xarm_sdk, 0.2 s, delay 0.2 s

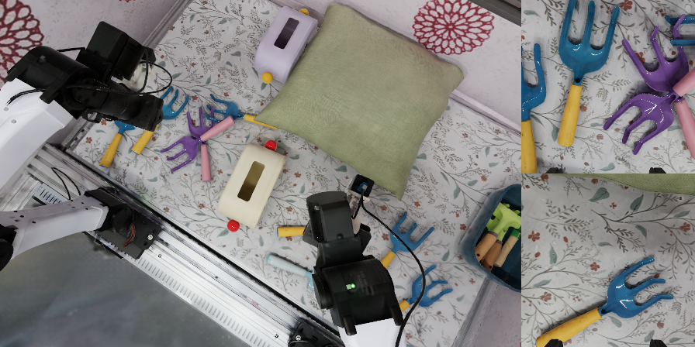R 260 -128 176, 45 -1 -89, 11 -99 7, 51. L 242 335 178, 22 9 -97, 25 -97 -4, 50. Camera 159 -10 756, 17 11 -98, 53 -85 0
right.set_servo_cartesian([259.5, -128.1, 176.3, 175.8, -26.3, 8.2])
right.set_gripper_position(496)
left.set_servo_cartesian([241.5, 335.1, 177.8, -177.6, -13.4, 13.7])
left.set_gripper_position(488)

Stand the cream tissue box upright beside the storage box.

right.set_servo_cartesian([204.2, -13.5, 189.7, 178.2, -29.0, 7.8])
right.set_gripper_position(547)
left.set_servo_cartesian([246.0, 336.2, 181.6, -179.6, -13.6, 10.0])
left.set_gripper_position(490)
